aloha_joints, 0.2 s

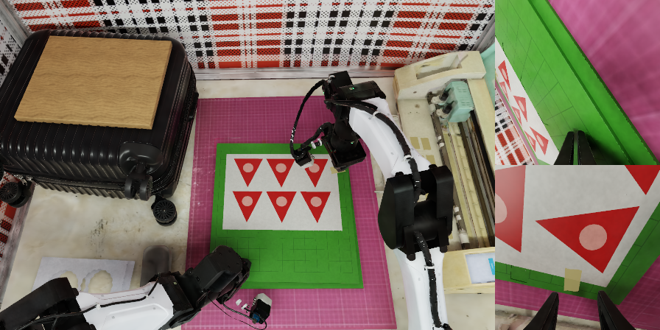R joints 14 141 127 -75 0 -95, 466 -191 46, -1 -1 -100, 95 30 -1, 41. L joints -54 92 28 15 -6 84, 220 28 22, 47 -47 -75, -52 54 -66, 3. Camera 9 -13 902, 46 4 -89, 1 -100 -4
[-0.937, 1.598, 0.488, 0.260, -0.109, 1.464, 0.03, 0.250, 2.468, 2.214, -1.316, 0.007, -1.655, 0.45]

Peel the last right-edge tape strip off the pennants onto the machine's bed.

[-0.937, 1.597, 0.487, 0.236, -0.107, 1.461, 0.03, 0.250, 2.468, 2.214, -1.317, 0.007, -1.655, 0.45]
